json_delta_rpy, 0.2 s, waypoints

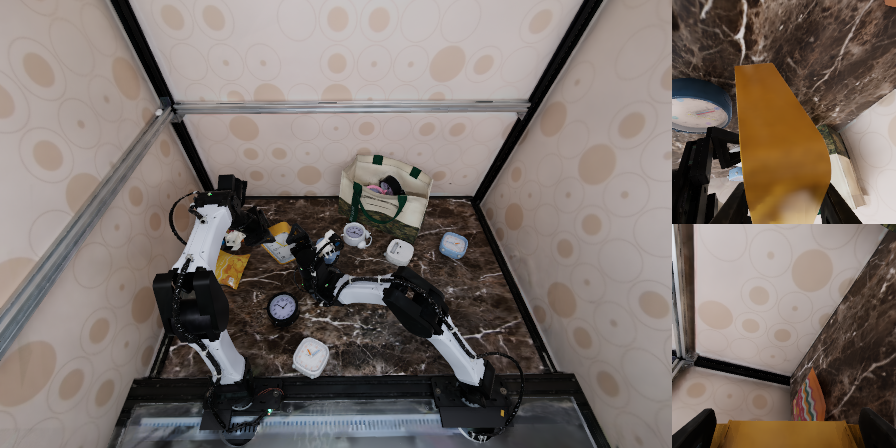R 422 162 165, 97 23 -8, 0 -35 -94, 93. L 399 259 204, 32 -41 -86, 92 36 16, 44. Camera -123 68 882, 64 -2 -77, -1 -100 1

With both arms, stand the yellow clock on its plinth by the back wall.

{"right": {"position": {"x": -2.0, "y": -2.0, "z": 2.0}, "rotation": {"roll": 0.2, "pitch": 0.1, "yaw": -0.1}, "grip": 1.00}, "left": {"position": {"x": 0.0, "y": 0.0, "z": 2.0}, "rotation": {"roll": 0.1, "pitch": -0.1, "yaw": -0.1}, "grip": 0.00}}
